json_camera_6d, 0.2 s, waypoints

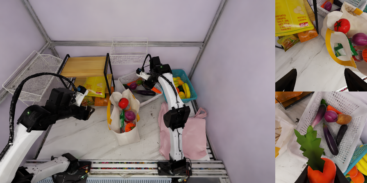R 64 -48 862, -31 27 91, 54 -74 40, 36. L -272 85 654, 25 0 97, 92 31 -24, 79. Camera 883, 1 -63 -78
{"right": {"position": [0.064, -0.048, 0.862], "rotation": [-0.786, -0.612, -0.085, 0.535, -0.743, 0.401], "gripper": 0.036}, "left": {"position": [-0.272, 0.085, 0.654], "rotation": [0.305, -0.949, -0.076, 0.919, 0.314, -0.237], "gripper": 0.079}}

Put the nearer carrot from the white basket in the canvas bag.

{"right": {"position": [0.048, -0.055, 0.801], "rotation": [-0.535, -0.845, -0.019, 0.766, -0.495, 0.410], "gripper": 0.031}, "left": {"position": [-0.272, 0.085, 0.654], "rotation": [0.305, -0.949, -0.077, 0.919, 0.315, -0.236], "gripper": 0.080}}
